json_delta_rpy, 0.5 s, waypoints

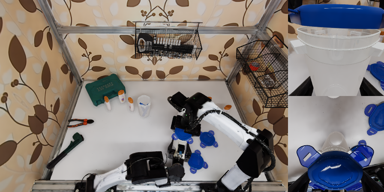R 235 -128 160, -1 -1 -100, -30 -95 1, 87. L 223 -126 65, 97 -25 3, -25 -97 5, 73. Camera -119 61 887, 63 1 -78, 0 -100 -1

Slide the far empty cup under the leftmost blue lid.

{"right": {"position": {"x": -1.0, "y": 0.0, "z": -12.3}, "rotation": {"roll": -0.4, "pitch": 0.6, "yaw": -3.8}, "grip": 0.85}, "left": {"position": {"x": -1.2, "y": 3.8, "z": -22.7}, "rotation": {"roll": 5.1, "pitch": 1.2, "yaw": -0.5}, "grip": 0.65}}
